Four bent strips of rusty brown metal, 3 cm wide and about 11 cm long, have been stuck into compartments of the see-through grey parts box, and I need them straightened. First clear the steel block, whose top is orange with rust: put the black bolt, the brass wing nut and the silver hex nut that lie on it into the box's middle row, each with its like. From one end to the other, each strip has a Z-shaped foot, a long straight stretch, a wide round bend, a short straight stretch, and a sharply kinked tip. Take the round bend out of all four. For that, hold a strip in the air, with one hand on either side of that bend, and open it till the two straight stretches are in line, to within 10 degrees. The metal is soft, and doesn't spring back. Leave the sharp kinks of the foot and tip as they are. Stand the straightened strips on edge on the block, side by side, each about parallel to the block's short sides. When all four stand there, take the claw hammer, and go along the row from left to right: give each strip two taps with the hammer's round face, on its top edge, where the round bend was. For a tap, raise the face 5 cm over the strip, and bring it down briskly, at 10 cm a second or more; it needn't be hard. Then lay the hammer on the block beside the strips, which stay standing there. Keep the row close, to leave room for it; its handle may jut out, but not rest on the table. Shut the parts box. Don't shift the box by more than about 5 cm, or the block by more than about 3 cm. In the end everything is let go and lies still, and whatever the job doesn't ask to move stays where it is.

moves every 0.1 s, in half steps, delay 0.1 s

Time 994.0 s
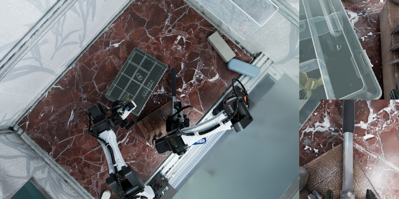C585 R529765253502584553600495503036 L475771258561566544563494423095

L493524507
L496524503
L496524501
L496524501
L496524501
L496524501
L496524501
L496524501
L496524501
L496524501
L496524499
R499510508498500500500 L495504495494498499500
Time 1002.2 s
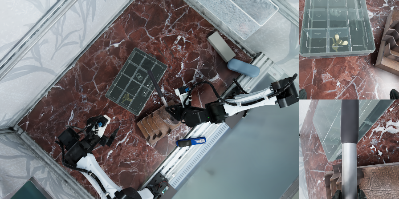C585 R517761259422560515562575523017 L452749241548566557581491442094

R430358466471484583490
R441364472476488571490
R445362474474488575490
R449364475472486577490
R454374480474488573490
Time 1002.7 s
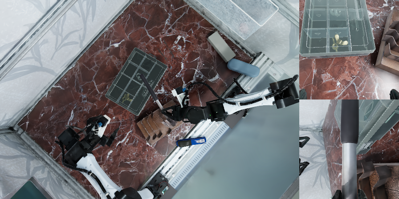C585 R512756255411546504546587517017 L452749241548566557581491442094

R458380482477490566490
R462382483482492560490
R466382485484494556490
R469386488485496552490
R471392490485496549490
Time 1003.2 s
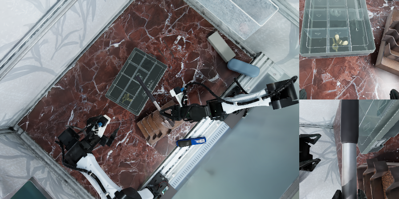C585 R509754254407537499537592514017 L452749241548566557581492442094

R475398493488498547490
R477404493488498543490
R479410493490500541490
R482420496491500535490
R484428496492500531490
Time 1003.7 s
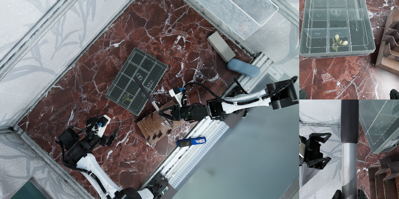C585 R508749253405530497530595512017 L452749241548566557581492442094

R486438498492500527490
R488444496495500526490
R490452499495500522490
R494462499496500516490
R496474499497500510490
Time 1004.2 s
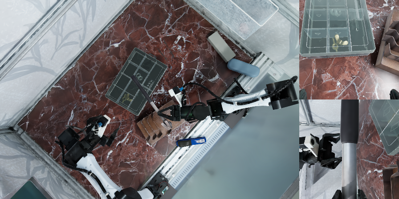C585 R506743253402521496521597509017 L452749241548566557581491442094

R498484500499500506490
R498490500
R498492500
R500496500
hold
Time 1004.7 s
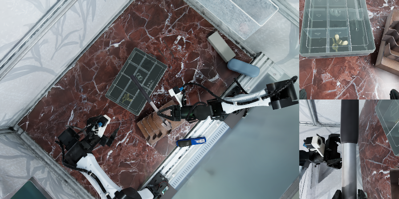C585 R506741253402518496517598509017 L452749241548566557581491442094

hold
R500528498499500504490
R503558496497500508490
R504576497497500508490
R508594499500500500490
R508578499500502502490
